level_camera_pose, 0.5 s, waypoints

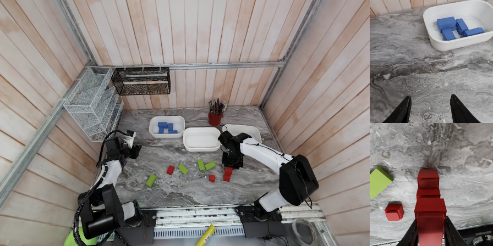R 227 813 345, 2 100 -4, 97 -3 -22, 31. L -301 771 459, 20 64 75, 97 0 -26, 51. Camera 897, -2 78 63, 100 2 0
R557703336502600496597497478031 L425693365520564575597500474051

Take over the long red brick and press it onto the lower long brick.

R556704336502600496598498478000 L425693365520564575597500474052
